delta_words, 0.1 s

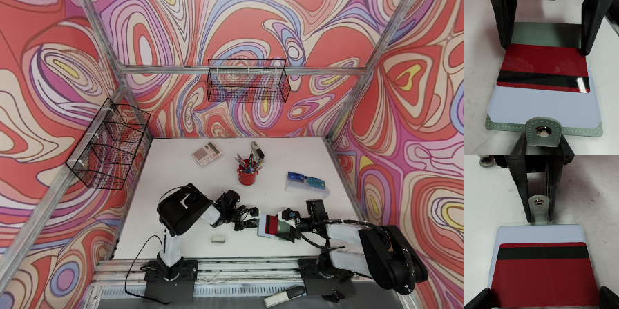R 213 859 293, -82 54 16, 20 0 98, 84. L 110 875 309, 86 51 -9, -9 -2 -100, 21. Camera 888, 0 77 63, 100 -1 0

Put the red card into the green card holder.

R left 3 up 4 tipaway 1 ccw 1 tipleft 1 close 5 L right 0 tipaway 0 close 7
